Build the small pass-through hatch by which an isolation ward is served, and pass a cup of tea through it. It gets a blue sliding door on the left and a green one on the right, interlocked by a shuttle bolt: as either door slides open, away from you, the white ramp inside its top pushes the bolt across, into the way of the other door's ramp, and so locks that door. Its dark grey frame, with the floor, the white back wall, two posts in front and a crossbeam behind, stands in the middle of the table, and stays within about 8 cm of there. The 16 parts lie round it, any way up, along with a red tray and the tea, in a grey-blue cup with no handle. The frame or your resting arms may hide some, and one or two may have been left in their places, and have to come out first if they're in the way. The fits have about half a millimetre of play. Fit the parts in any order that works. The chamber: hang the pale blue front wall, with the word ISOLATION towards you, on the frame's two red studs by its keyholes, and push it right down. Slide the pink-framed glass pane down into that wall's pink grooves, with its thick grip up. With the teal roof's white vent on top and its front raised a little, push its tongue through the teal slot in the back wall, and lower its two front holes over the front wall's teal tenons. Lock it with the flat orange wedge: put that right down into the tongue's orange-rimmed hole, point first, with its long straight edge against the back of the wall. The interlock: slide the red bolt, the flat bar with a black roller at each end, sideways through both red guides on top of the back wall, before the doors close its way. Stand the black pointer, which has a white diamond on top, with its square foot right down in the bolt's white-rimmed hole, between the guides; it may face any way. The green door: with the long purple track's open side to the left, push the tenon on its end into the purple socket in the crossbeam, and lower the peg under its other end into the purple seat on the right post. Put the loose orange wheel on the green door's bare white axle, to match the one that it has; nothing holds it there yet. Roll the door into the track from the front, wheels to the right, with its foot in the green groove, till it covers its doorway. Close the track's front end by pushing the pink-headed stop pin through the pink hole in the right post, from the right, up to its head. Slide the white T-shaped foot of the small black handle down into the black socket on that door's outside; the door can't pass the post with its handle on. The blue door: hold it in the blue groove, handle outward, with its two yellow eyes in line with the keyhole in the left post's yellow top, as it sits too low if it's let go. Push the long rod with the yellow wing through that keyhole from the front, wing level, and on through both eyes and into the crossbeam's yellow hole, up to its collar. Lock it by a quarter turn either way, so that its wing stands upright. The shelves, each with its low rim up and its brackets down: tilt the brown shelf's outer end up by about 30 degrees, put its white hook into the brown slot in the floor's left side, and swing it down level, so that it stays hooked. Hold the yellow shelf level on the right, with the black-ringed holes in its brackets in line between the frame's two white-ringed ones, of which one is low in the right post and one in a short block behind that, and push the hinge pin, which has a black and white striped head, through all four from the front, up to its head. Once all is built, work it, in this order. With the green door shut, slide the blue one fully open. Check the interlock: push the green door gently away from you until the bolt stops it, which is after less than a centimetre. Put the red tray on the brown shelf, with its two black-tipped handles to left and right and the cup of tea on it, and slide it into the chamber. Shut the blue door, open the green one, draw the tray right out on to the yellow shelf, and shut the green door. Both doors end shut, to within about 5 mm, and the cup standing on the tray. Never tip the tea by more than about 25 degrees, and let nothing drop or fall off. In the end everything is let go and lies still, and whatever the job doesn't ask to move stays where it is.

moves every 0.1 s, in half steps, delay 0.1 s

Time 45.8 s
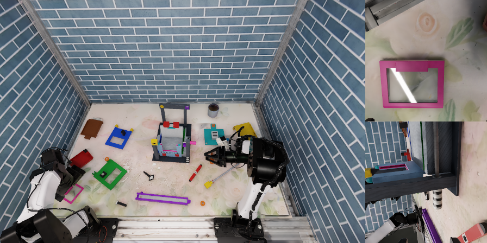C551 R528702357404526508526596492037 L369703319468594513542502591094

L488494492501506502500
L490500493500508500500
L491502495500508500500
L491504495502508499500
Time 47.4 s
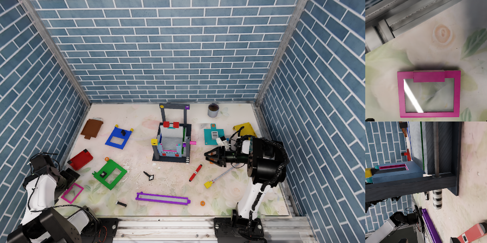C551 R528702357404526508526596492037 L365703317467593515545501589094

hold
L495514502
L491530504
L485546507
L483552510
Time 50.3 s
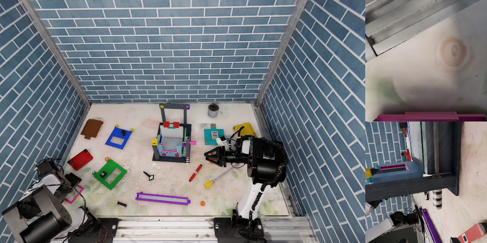C551 R528702357404526508526596492037 L360718319467593515545501590081

L500500500500500500460
L500500500500500500460
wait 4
R495494502505496496500 L500484500
R489488505509492491500 L502468499
R489466496519486485500 L502436504
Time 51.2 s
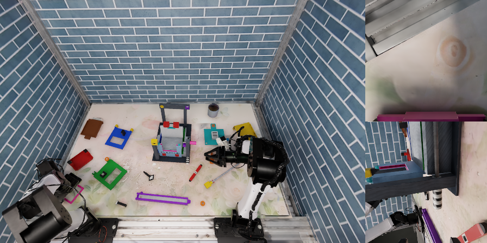C551 R528702357404527508526596492037 L361718319468594514545502589081

R491444491529482476500 L499404512503504503490
R497422479537480470500 L500404539508518507490
R500414471540478467500 L512424556509530509490
R501440473528482474500 L520460544504528505490
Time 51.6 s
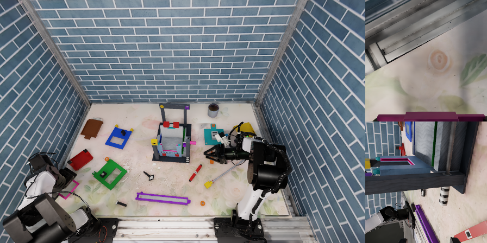C551 R527692356407537506537592509037 L359705324465591520550500587081

R499450474525480473500 L525468550505532506490
R497452475524478470500 L522462563511538510490
R495438480531474466500 L529450583516546515490
R494426487536472464500 L529444592522548519490
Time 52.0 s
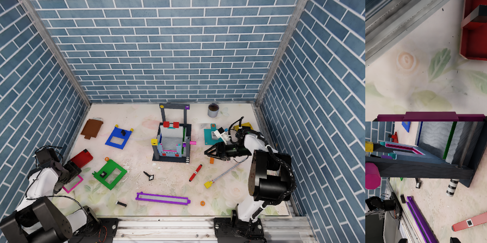C551 R526683353414550502549583528037 L366702332468590529567500574081

R497448488528480474500 L517450571520534515490
R493454490523480474500 L519450571520532515490
R490454492525478473500 L526444576523536516490
R490456498523480479500 L522448567522530514490
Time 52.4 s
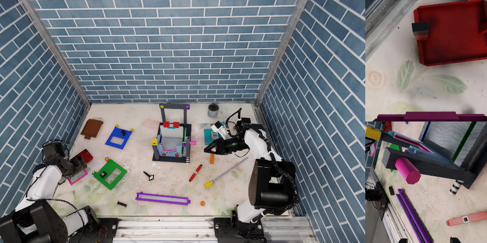C551 R525678353419559500554574540037 L370700340470588538578500562081

R486448502530480478500 L528444571525532517490
R483446501529478476500 L535440572525534517490
R483450501526482480500 L532442565524530515490
R476444504530478480500 L536436565527530516490
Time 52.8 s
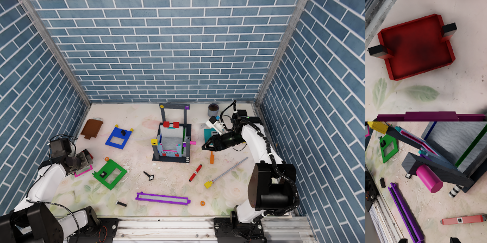C551 R521670354426568499555561556037 L377696348474583549589501547081

R474444505530478480500 L540432570530532517490
R478450505528480483500 L534436561527528516490
R470448507530480484500 L541432562530530517490
R464450508530478484500 L546426563532530516490
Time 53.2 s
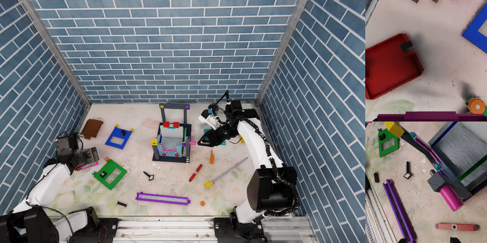C551 R517663355432573501553549570037 L384693354478578558595502532081

R467454510527482488500 L543428557531526515490
R457450511530478489500 L550424557532528516490
R452456511527478488500 L552420558534528517490
R457462513526480488500 L550422552533526516490
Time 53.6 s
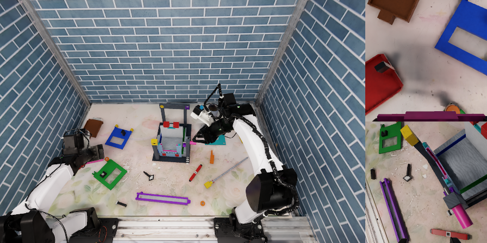C551 R509655356435576503545535582037 L393689360485572567598506516081

R447458509527478492500 L554416550537524514490
R443458506528478494500 L557412549539524513490
R446460507526480495500 L556416545537522514490
R439458501527478497500 L558414542539522513490
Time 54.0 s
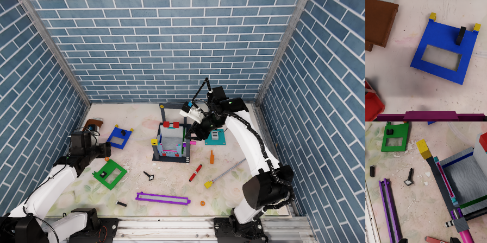C551 R501650355436577503537526589037 L402684364491565575600509504081

R436458500528478498500 L562412540539522513490
R441462500526480499500 L560414536540522510490
R452468500522484501500 L565410532542520510490
R464474503520488500500 L566408529543520507490
